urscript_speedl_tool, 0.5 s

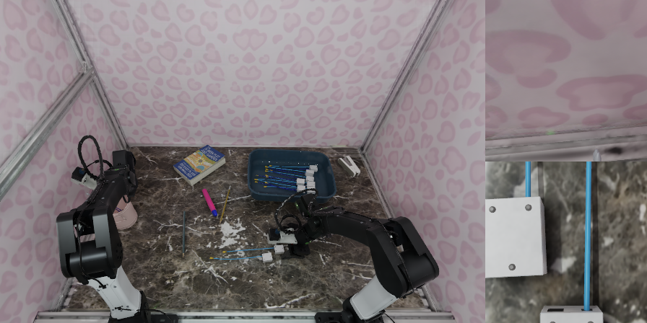R 163 869 367, -53 85 -6, -10 1 99, 55. L -483 736 482, -83 56 9, 10 0 99, 12. Camera 890, 2 75 66, 100 -3 0

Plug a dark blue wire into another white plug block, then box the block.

speedl(in_tool([0.000, 0.000, 0.000, 0.00, 0.00, 0.00]), a=5) # right
rq_move(100) # right
speedl(in_tool([-0.001, 0.001, 0.002, 0.00, 0.00, 0.00]), a=5) # left
rq_move(218) # left
